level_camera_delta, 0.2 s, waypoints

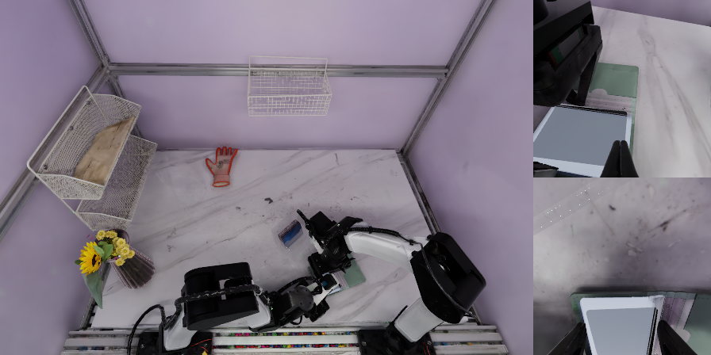R 194 866 318, -5 100 -4, 94 6 34, 60. L 195 863 254, 80 43 43, 48 -1 -88, 0. Camera 889, 1 78 63, 100 -1 0

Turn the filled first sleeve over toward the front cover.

R501498497500500500494 L496509499498500505500
